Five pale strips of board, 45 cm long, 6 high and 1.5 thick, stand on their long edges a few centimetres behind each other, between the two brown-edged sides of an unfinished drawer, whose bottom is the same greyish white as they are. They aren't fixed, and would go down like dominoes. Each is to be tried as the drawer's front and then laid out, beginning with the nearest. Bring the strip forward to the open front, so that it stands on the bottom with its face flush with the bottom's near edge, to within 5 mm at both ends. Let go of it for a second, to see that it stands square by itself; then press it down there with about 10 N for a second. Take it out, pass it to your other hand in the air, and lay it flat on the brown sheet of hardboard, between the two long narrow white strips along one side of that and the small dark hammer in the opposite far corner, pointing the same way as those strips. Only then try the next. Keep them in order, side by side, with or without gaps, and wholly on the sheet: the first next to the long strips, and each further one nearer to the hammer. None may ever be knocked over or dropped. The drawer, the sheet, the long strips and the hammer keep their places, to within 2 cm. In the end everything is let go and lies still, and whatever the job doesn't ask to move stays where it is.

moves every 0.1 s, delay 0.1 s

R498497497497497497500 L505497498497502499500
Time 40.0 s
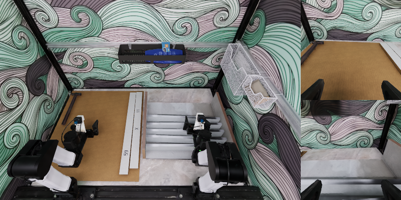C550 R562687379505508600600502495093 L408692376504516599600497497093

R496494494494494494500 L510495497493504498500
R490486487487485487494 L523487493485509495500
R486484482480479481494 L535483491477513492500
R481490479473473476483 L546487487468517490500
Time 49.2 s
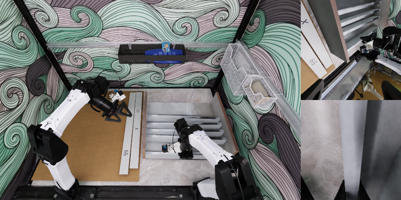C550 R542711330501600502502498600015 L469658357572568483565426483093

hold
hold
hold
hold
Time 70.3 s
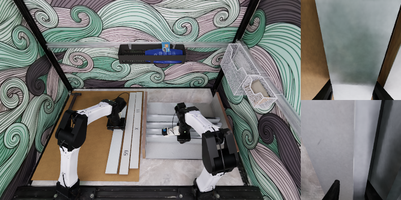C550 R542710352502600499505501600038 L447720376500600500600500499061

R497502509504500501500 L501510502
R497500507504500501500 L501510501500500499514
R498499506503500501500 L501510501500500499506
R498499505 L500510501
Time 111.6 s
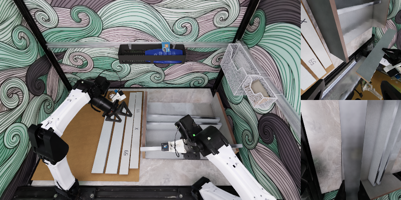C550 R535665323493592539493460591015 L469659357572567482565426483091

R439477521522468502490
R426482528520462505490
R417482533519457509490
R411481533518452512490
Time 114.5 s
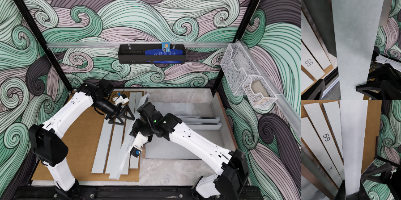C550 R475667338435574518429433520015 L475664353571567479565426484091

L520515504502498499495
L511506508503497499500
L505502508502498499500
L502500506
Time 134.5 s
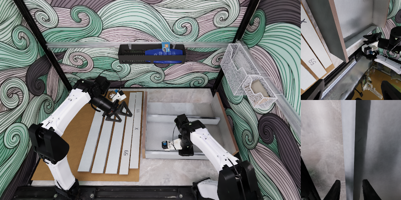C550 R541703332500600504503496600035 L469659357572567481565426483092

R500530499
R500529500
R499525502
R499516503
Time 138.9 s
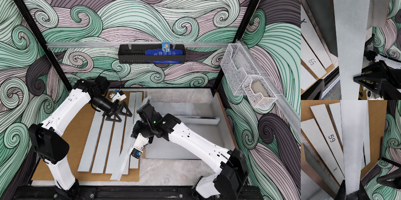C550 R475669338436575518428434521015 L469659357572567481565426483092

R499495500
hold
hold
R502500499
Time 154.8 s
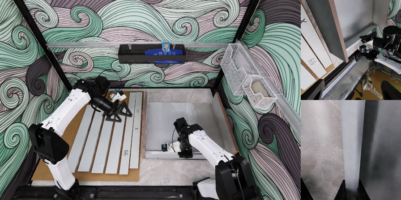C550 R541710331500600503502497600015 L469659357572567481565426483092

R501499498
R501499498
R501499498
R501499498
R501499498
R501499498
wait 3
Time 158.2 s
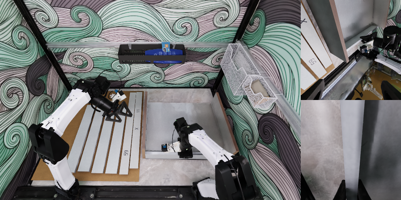C550 R541709331502600502502498600033 L469659357572567481565426483092

R499502500
R499502500
R498502499
R499495498
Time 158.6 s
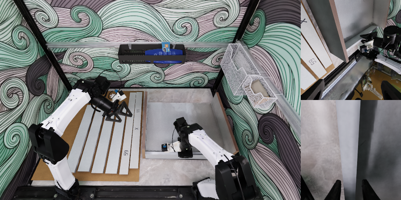C550 R541709331501600503502497600033 L469659357572567481565426483092

R499488497
R499480497
R499474497
R500478495
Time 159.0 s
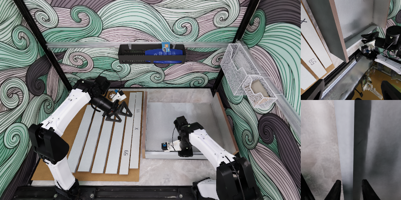C550 R541706332501600505502495600033 L469659357572567481565426483092

R501484492497500500500
R502491490496500500467
R501495492497500500467
R500497494497500500486
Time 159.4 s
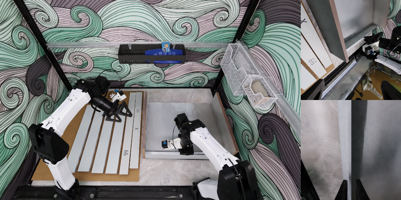C550 R541702332501600504502496600000 L469659357572567481565426483092

R500497495
R500497496
R500497497
R499502497
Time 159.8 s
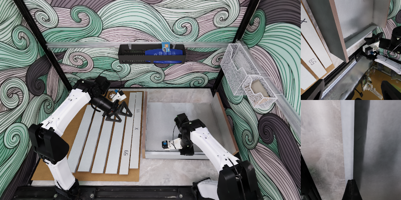C550 R541701331501600503502497600000 L469659357572567481565426483092

R499507498
R500512498
R500515498
R500518498
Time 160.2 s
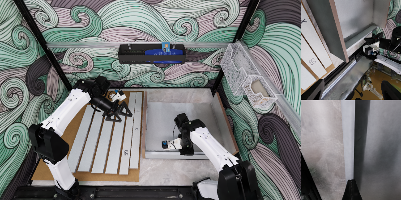C550 R541702331501600503502497600000 L469659357572567481565426483092

R500519499
R500517500
R500516499
R499513499
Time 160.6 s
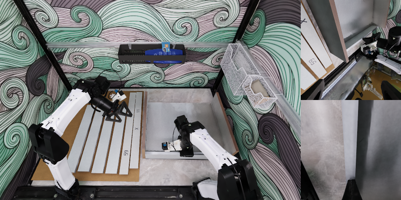C550 R541705331501600503502497600000 L469659357572567481565426483092

R500511499
R500509498
R500509498
R500509497
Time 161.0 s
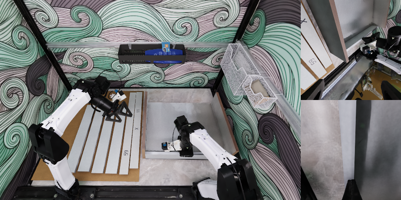C550 R541706332500600504502496600000 L469659357572567481565426483092

R501509497
R501509497
R501509497
R500509497
R500509497
R500509497
R501509497
R501509497
R501511497
R500511497
R500511497
R500511497
R501511496
R501511496
R501511496
R501511496
R501511496
R500511496
R501511496
R501511496
R501511496
R501511496
R500500500500500500500
hold
R500499501
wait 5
R500494499
R500489498499500500500
R500487497
R500486498
R500489498499500500536
R501491499499500500536
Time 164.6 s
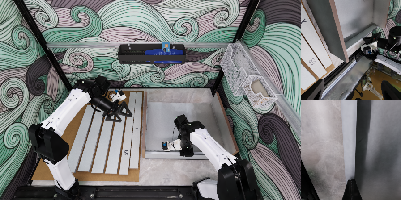C550 R541704331501600502502498600012 L469659357572567481565426483092

R500492500500500500523
R500494500
R500495500
R500495500
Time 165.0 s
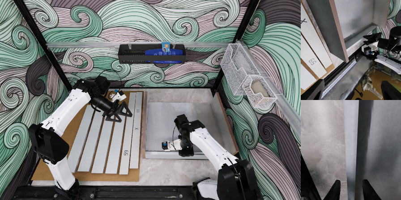C550 R541703331501600502502498600035 L469659357572567481565426483092

R500502501
R500511501
R500521501
R500530500
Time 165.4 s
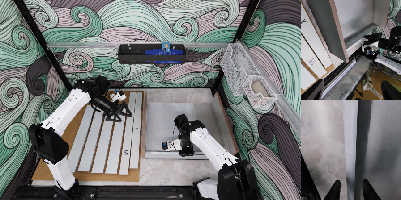C550 R541704331501600502502498600035 L469659357572567481565426483092

R500529500
R499525502
R499516504
R499511503
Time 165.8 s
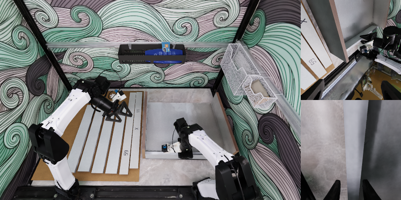C550 R541711330501600502502498600035 L469659357572567481565426483092

R500508501501500500465
R500507499500500500465
R501507498499500500485
R501507498499500500486
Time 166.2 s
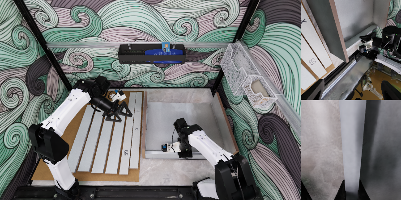C550 R541711331500600503502497600015 L469659357572567481565426483092

R501507498499500500486
R501507498499500500486
R501502497
R501496496
R501484489
R501471482
R501447478504500500490
R501427480510500500490
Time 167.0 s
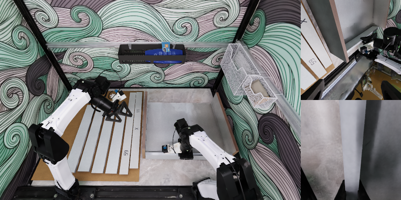C550 R541706327500600502502498600015 L469659357572567481565426483092

R501413485518500499490
R506409486522502498490
R506410490529501496490
R504411496535501496490
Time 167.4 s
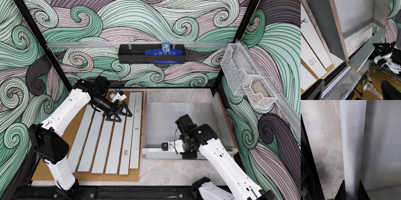C550 R538678325495597526499474597015 L469659357572567481565426483092

R481434504532488499490
R459454514527478501490
R440474522521469502490
R426480528519462505490
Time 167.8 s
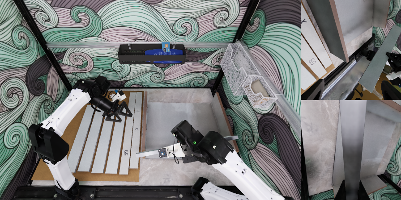C550 R528665323487589543476455586015 L469659357572567481565426483092

R417479533519457509490
R410477532518453513490
R407479530517449515490
R405482529516447516490
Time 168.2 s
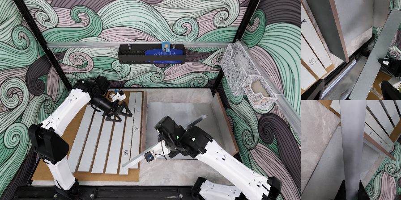C550 R506667329468587537444451567015 L469659357572567481565426483092

R410486529515450518490
R416487528515454520490
R433481523515464519490
R447474519515472519490
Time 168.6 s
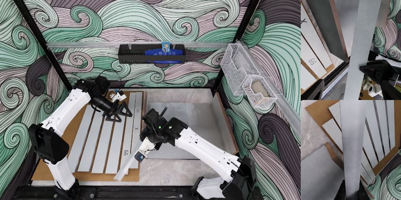C550 R485676334450585518424447539015 L469659357572567481565426483092

R463466515514482517490
R474464513513489515490
R480466512511494513490
R483469511510496511490
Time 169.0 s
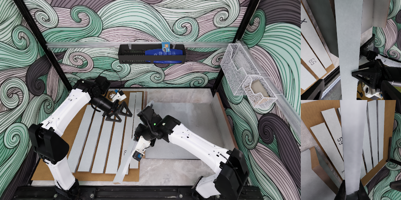C550 R479675335443581514424441526015 L469659357572567481565426483092

R485470511509497511490
R485470512509498510490
R486473511508499510490
R490481508506499507490
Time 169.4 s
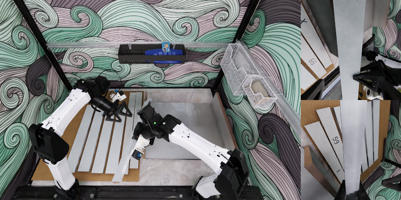C550 R476670337438577516426436522015 L469659357572567481565426483092

R495490504503500504490
R499495501
R500496501
R500497500
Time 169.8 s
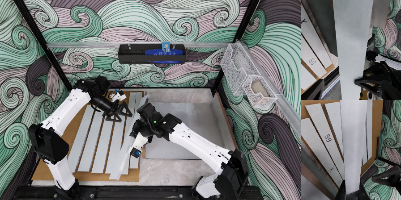C550 R475668338436574517428433520015 L469659357572567481565426483092

R500497500
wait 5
L506507498
L513513497
L522523493
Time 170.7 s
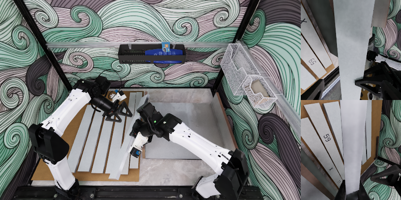C550 R475668338435574518429433520015 L471660356571567481565426483092

L527528492
L523521494501498499494
L517511498503497499494
L509500502504497498500
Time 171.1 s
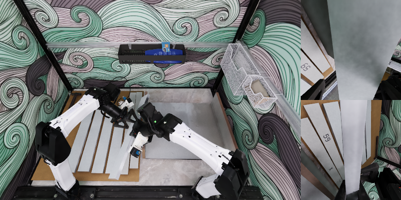C550 R475667338435574518429433520015 L479670353570567477566426485086

L503494502504497499500
L499493500503498499500
L498494497
L498494496
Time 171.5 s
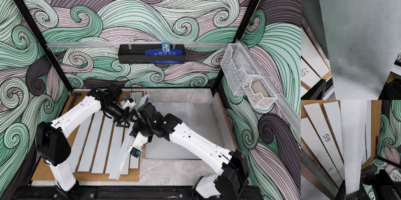C550 R475667338435574518429433520015 L480670355571567479565426484086

L497494496
L498495496501499500460
L499498498500500500460
L499501499499500501478
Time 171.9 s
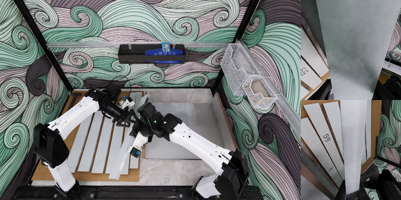C550 R475667338435574518429432520015 L479668354572567481565426483060

L500503499499500501485
L500503499499500501485
L500503499499500501485
R501501500500500500524 L500503499
R501501500500500500524 L500503499
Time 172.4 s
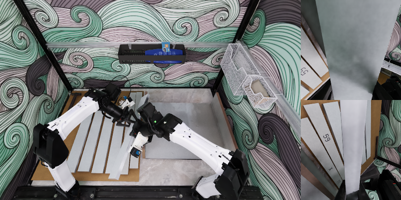C550 R475667338435574518429432520018 L479668354572567482565426483061

R501502500500500500520
R503510498498500497500 L502496500
R502511499498500497500 L502496500
R502511499498500497500 L502496500
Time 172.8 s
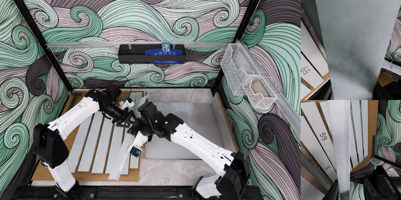C550 R474665339433572520431430518037 L479670354570569481567427483061

R502511499498500497500 L502496500
R507505497498500497500 L502496500
R513498495498500497500 L502496500
R526488494497502496500 L494498504500500499490
R536477492496504497500 L486500509501499501490
R546478497492512494500 L465506519502498506490
R551489501487520491500 L447511528504497510490
